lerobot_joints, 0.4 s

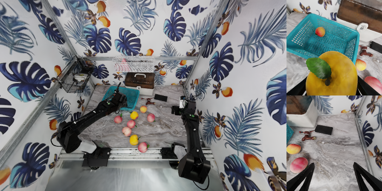R joints -15 57 49 -36 -12 -6, 298 -347 202, 72 2 -69, -3 -100 -7, 93. L joints -36 85 70 -36 -25 -38, 358 131 204, 70 1 -71, 14 -98 13, 70. Camera -126 -63 895, 63 1 -78, 0 -100 0
{"right_j1.pos": -15.0, "right_j2.pos": 57.1, "right_j3.pos": 49.1, "right_j4.pos": -36.2, "right_j5.pos": -12.3, "right_j6.pos": -6.5, "right_grip.pos": 100, "left_j1.pos": -36.5, "left_j2.pos": 84.7, "left_j3.pos": 70.1, "left_j4.pos": -36.3, "left_j5.pos": -25.3, "left_j6.pos": -38.5, "left_grip.pos": 75}

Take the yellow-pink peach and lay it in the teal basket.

{"right_j1.pos": -21.3, "right_j2.pos": 57.2, "right_j3.pos": 48.2, "right_j4.pos": -32.8, "right_j5.pos": -13.1, "right_j6.pos": -11.0, "right_grip.pos": 100, "left_j1.pos": -36.9, "left_j2.pos": 84.9, "left_j3.pos": 69.0, "left_j4.pos": -40.8, "left_j5.pos": -23.8, "left_j6.pos": -37.3, "left_grip.pos": 32}
